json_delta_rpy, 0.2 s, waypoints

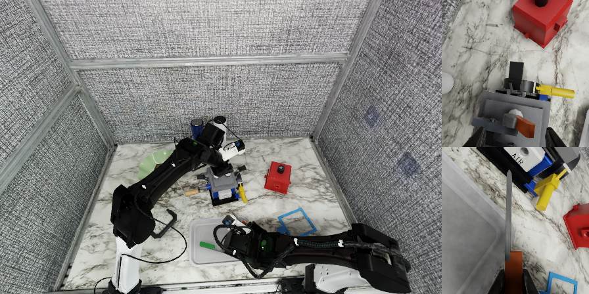R 195 -107 96, 75 0 -66, 51 -64 57, 14. L 401 -46 215, 32 -52 -79, -93 -34 -16, 52. Camera -124 6 885, 68 -3 -73, -5 -100 -1

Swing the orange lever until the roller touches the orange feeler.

{"right": {"position": {"x": 43.0, "y": -7.8, "z": 43.7}, "rotation": {"roll": -16.4, "pitch": -15.3, "yaw": 3.0}, "grip": 0.00}, "left": {"position": {"x": 0.2, "y": 0.0, "z": 0.0}, "rotation": {"roll": -0.1, "pitch": -0.1, "yaw": -0.4}}}
